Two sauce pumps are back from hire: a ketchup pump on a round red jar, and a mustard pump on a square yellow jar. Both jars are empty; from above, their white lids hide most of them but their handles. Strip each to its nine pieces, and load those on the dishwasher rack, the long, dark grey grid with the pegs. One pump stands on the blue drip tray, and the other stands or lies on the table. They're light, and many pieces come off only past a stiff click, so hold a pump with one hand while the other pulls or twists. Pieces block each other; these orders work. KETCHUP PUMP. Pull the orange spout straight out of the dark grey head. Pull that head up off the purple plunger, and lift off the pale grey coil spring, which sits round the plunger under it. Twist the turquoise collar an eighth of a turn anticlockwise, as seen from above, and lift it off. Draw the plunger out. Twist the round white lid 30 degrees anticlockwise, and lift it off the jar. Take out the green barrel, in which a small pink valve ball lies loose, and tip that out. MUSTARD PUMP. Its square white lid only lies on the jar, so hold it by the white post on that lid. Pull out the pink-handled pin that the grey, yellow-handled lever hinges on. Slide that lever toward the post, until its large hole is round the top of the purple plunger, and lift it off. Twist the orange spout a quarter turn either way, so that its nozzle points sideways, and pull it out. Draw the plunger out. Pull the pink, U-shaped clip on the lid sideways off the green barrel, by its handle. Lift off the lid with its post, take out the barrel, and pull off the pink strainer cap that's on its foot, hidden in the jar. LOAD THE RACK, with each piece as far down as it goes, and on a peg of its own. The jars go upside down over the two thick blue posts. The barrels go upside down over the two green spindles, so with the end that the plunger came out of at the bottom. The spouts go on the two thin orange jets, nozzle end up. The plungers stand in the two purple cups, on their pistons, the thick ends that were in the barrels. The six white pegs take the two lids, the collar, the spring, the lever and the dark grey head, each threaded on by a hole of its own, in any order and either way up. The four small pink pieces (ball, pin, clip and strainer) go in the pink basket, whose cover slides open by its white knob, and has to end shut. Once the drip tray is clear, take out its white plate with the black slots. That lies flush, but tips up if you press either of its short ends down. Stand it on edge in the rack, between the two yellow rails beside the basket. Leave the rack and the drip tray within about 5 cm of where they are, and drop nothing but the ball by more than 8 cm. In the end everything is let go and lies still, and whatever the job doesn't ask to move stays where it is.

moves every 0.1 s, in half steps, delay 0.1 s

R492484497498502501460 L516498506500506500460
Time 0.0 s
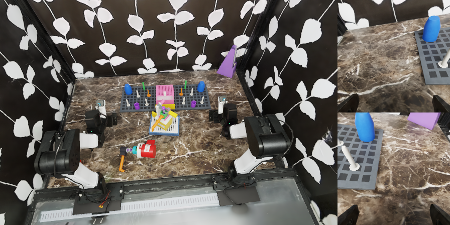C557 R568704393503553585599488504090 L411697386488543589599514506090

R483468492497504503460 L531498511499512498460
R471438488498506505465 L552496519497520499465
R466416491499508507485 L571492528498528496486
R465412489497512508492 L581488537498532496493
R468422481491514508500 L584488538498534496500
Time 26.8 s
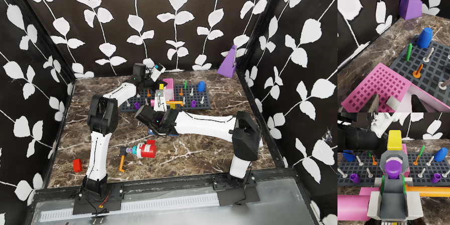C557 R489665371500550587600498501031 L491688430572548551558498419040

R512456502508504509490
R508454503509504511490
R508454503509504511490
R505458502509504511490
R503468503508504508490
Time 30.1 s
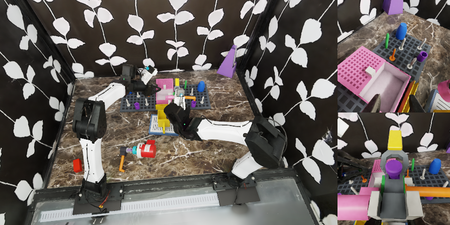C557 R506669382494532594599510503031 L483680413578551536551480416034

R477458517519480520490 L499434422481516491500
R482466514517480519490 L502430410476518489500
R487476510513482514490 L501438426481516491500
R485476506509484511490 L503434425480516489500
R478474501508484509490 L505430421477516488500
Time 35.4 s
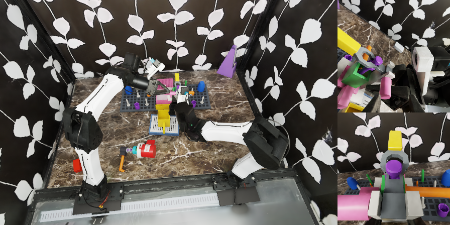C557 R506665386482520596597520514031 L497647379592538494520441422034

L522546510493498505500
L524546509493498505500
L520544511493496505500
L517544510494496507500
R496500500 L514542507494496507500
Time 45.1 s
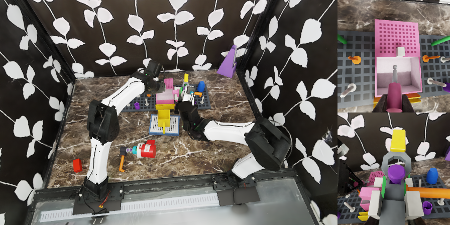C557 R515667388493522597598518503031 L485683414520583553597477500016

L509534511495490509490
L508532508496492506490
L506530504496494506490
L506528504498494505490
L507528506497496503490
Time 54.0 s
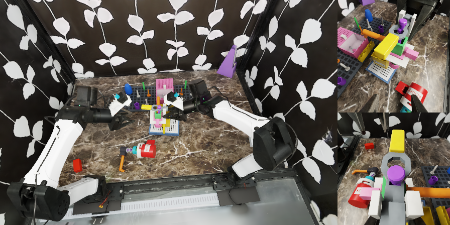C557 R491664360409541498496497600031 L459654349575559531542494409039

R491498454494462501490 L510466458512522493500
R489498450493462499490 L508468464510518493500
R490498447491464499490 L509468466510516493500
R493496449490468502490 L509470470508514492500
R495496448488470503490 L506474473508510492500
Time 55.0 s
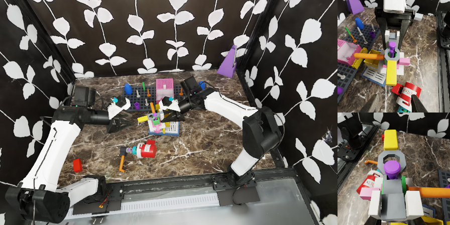C557 R488668357414547479474495596031 L460651344579556526532498405039

R498482466485486506490 L504488489
R498482466485488506490 L502494495
R498484470485490506490
R500488474489492505490
R499490483493494503490
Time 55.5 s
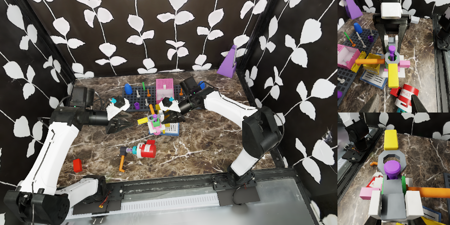C557 R488667354415545474470497595031 L461648342581554525530499404039

R501494491
R501496497
hold
hold
hold
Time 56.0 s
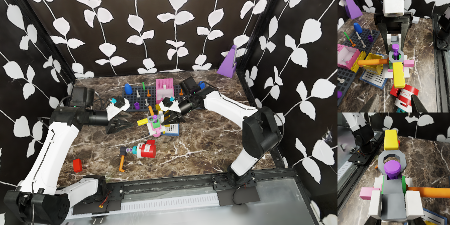C557 R488665352415543470467500594031 L461648342581554524530499404039

hold
L511506504500496500500
L519512505500494500500
L530522509500490500500
L535530511499486503500
L530530520499484503500
L524526526499482503500
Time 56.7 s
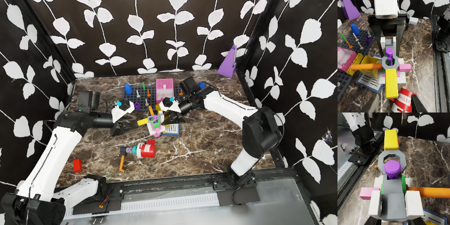C557 R488665352415543470467500594031 L465650340581553524529499404039

L512518528501484502500
L510518524501486502500
L509516522501488502500
L512520519501490502500
L513520516501490502500
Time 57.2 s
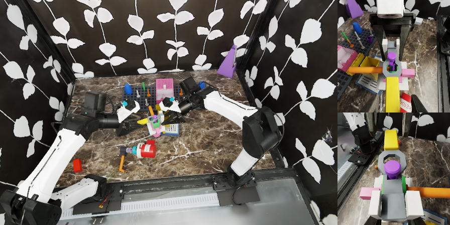C557 R488665352415543470467500594031 L470652342579554528534499406039

L511518515501492502500
L509516516501492502500
L507516517503492501500
L504516515501492502500
L504516514501494502500
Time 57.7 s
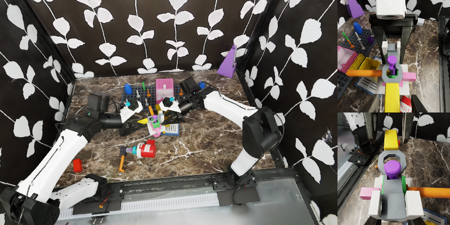C557 R488665352415543470467500594031 L472654343579554529535499406039

L501512513501494502500
L500512511
L500514511
L500514511
L501512508
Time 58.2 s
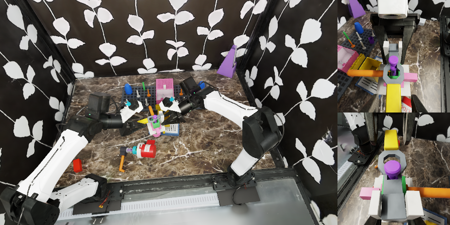C557 R488666352415543470467500594031 L472654344579554530536499407039

L501508506
L500504504
L499504503
hold
hold
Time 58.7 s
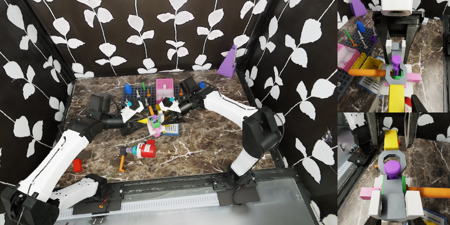C557 R488666352415543470467500594031 L472655344578554532538500407039

hold
hold
hold
L500500500500500500461
L500500500500500500461
L500500500500500500484
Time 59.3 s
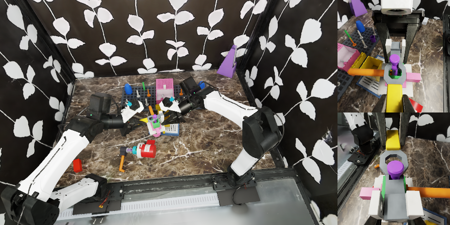C557 R488666352415543471467500594031 L472655344578554532538500407017

L500500500500500500484
L500498500500500500484
L501498502
L500498504499504498490
L503498507499506498490
L506496508498510496490
L512496508498508496490
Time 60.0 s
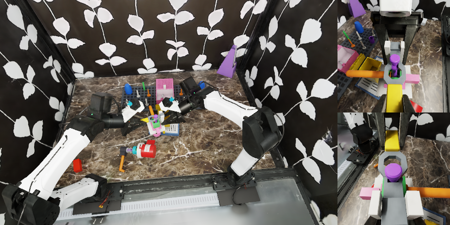C557 R488666352415544471467499595031 L473656345579554530537499407018

L517494508499508498490
L517494508
L515494509
R498498496 L511496504
R498498496 L505496502
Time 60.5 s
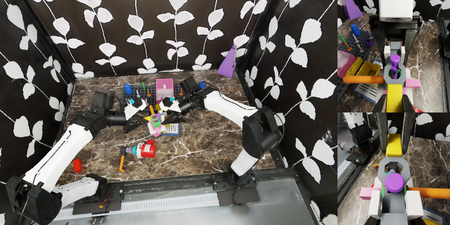C557 R489666352415544471468499595031 L475655347581552527533497406018

R498498496 L503496501
R498498496 L503494501
R498498496 L503486501
R498498496 L503478501
L501464502
L501448502
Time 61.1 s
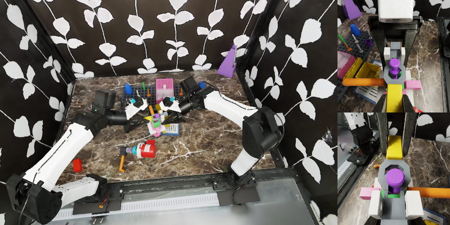C557 R488665352415543471467500595031 L476655347581553526532497405018

L499446503
L499452503
R500504500 L499468503
R503504501 L500480500
R504506505 L502480499
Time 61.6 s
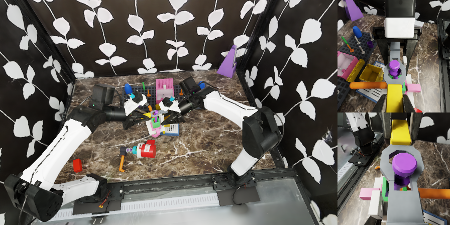C557 R488665351414542470466500594031 L476649347580554527533498406018

R504506505 L502478499
R504506505 L502478499
R503506503 L502478499
R503506503 L502480499
R503506503 L502486499
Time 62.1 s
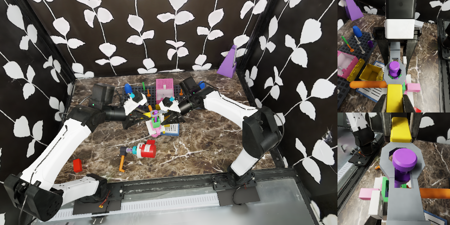C557 R488665351414542470466500594031 L475649347579555527533497406018

R503506503 L502490499
R501504502 L502492499
L502492499
L501494497
L503494497
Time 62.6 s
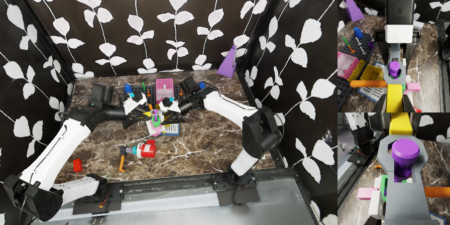C557 R488665352415543470467499594031 L476648347580554527533498406018

L503494497
L501494497
L502496499
L502496499
hold
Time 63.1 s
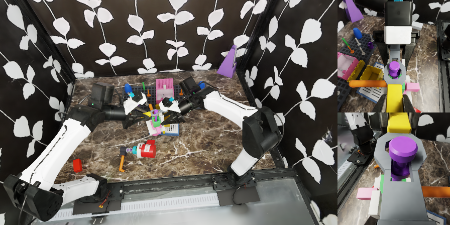C557 R488665352415543471467499594031 L476648347580554526533498406018

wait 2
L498500501
L497504499
L497510497
L498520494
L501524497
L504526500
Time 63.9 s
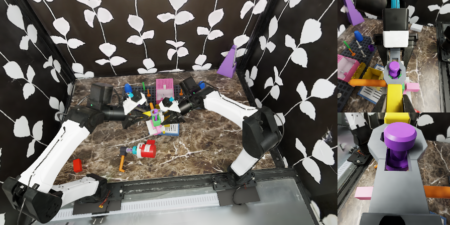C557 R488665352415543471467499594031 L476646347581552527532499405018

L511518504
L512516508494498502490
L511516506493500503490
L513516510493498505490
L514512513495498504490
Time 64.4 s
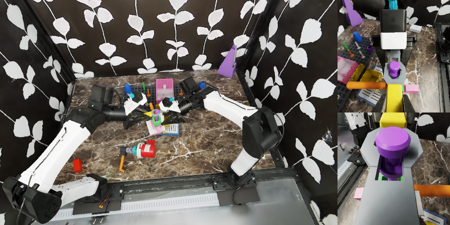C557 R488665352415543471467499594031 L477647347582551527532498405018

L514508513
L511506515500496504490
L507506517500496504490
L504508515500496504490
L504508515500496504490
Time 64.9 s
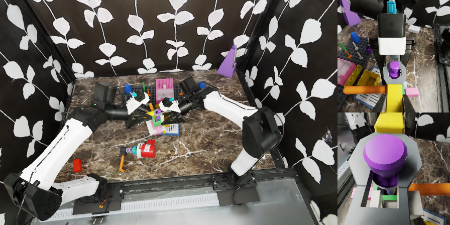C557 R488665352415543471467499594031 L479646347582551525531497405018

L503510512501496506490
L503510512501496506490
L501510513501496506490
L501512513500496504490
L500512511
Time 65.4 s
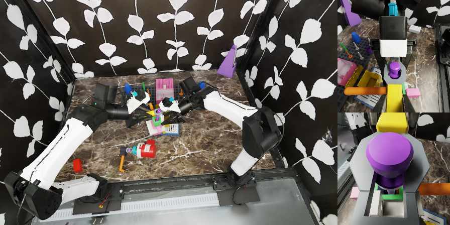C557 R488666352415543471467499594031 L479646348582552526532498405018

L501510506
L499512503
L498510501
L497508499
L497508499
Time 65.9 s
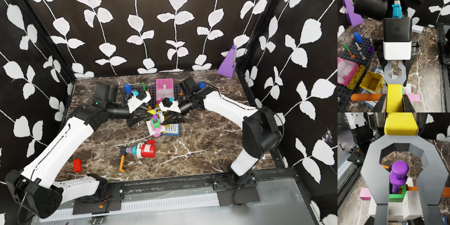C557 R488666352415544471467500595031 L480646349581552527533499405018

L497508499
L498508496
L498508496
L498506496
L498506496
L498506496
L498506496
L498506496
L498506496
L499506498
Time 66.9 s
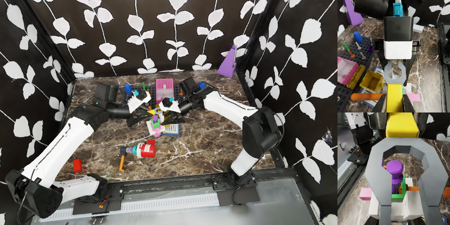C557 R488666352415544471467500595031 L480647349581553527533499406018

L499504498
hold
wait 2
L492502497
L486506493
L468500487
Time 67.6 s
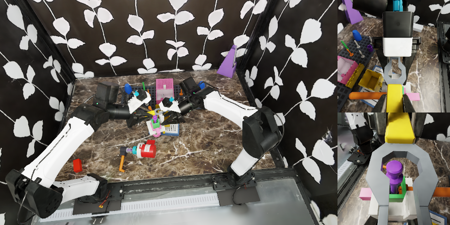C557 R488666352415543470467500594031 L480648348580554526533497406018

L453488483
L433488492506494498490
L425496497505492496490
L442502497505494496490
L446518501503494497490
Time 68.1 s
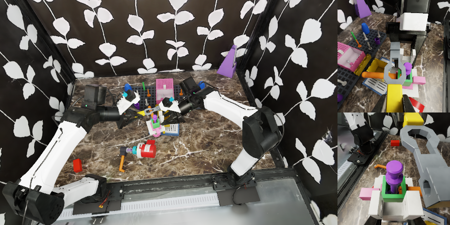C557 R488666352415543470467500594031 L468649349577554533541497409018

L448528505503492497490
L436534512505488496490
L452518510507492497490
L463518520511490495490
L469522533513486494490
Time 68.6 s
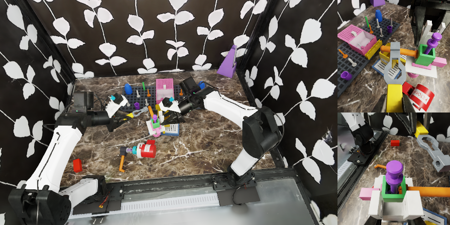C557 R488666352415543470467500594031 L456657352572556540552494415018

L464532542513480494490
L469532559514476496490
L479532572514472496490
L482536584514468498490
L484522570513474499490
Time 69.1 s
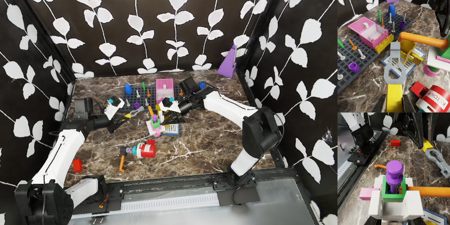C557 R488666352415543470467500594031 L450668358567555550563494423018

L486518574514472498490
L486518580517470499490
L487534586514466498490
L486522569513472499490
L490514574514470498490
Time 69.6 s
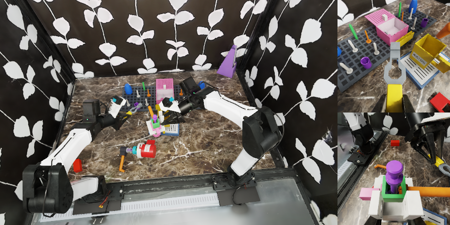C557 R488666352415543470467500594031 L448678368558555560574494433018

L494510583517468499490
L499524590515466500490
L510530589514466498490
L520518592516466497490
L530508594518468497490
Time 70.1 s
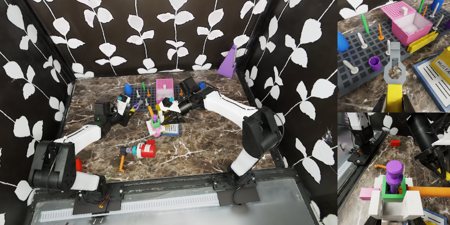C557 R488666352415543470467500594031 L450690380546557568585494448018

L518488577519474498490
L518476582523474497490
L520468581523474497490
L527476578520478496490
L522484567518480497490
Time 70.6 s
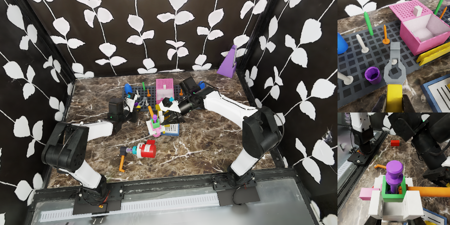C557 R488666352415543470467500594031 L456697390536556574591496459018

L515482559516482497490
L511476552516484497490
L511476545514486496490
L509476542514488496490
L510478539514490496490
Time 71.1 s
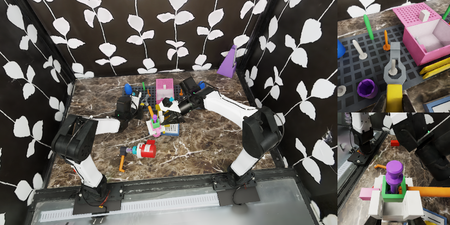C557 R488666352415543470467500594031 L459699396531555577594496465018

L510478539514492496490
L512480538514492496490
L512478538514492496490
L511476535512492497490
L508474529512494497490
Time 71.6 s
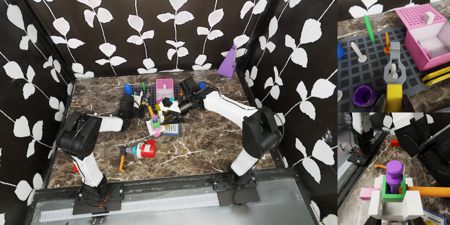C557 R488666352415543470467500594031 L461700399528554579595496468018

L506474524512496497490
L505476522511498500490
L505478522511498500490
L505478522511498500490
L503480518510498498490
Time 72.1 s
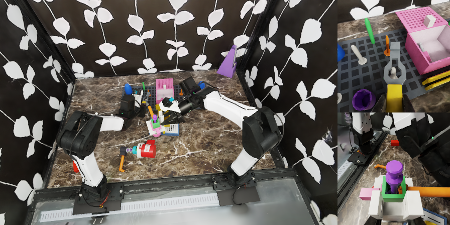C557 R488666352415543470467500594031 L461699400528553580595496470018

L503486512508498499490
L501492506
L502496504
hold
hold
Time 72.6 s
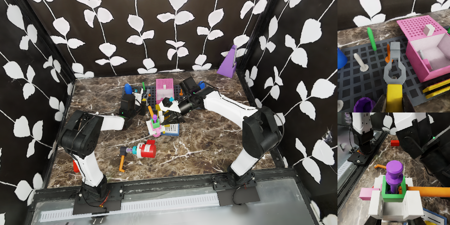C557 R488666352415543470467500594031 L462697402527550582595497470018

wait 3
L499504498
L499506498
L499512498
L499518498
L499520498500502500490
L497522497
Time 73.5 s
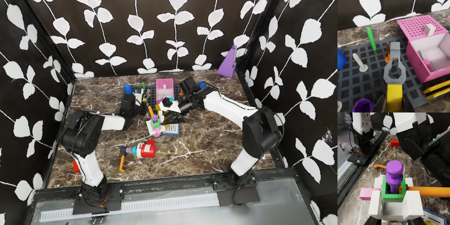C557 R488666352415543470467500594031 L462698403527550583595497470018

L496520495
L495522493
L494526492
L493530490
L493534490
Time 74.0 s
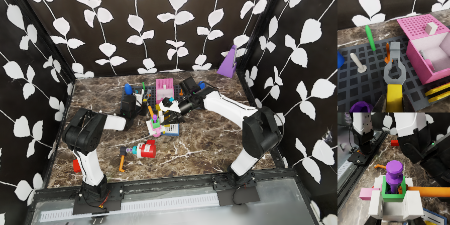C557 R488666352415543470467500594031 L462701404527548583595497470018

L493532490
L500500500500500500490
hold
hold
hold
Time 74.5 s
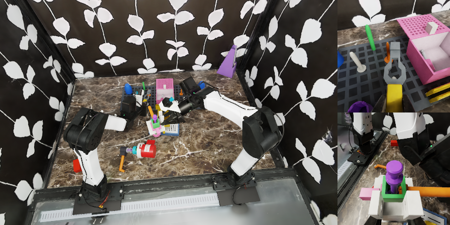C557 R488666352415543470467500594031 L462701404527547584595497470018

L501494497
L501488497
L501480497
L501474497
L501474497
L501476497
L501476497
L501476497
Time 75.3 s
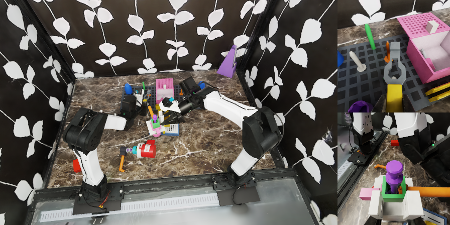C557 R488666352415543470467500594031 L462701404527549583596497471018

L501476497
L501476497
L502478499
L502486499
hold
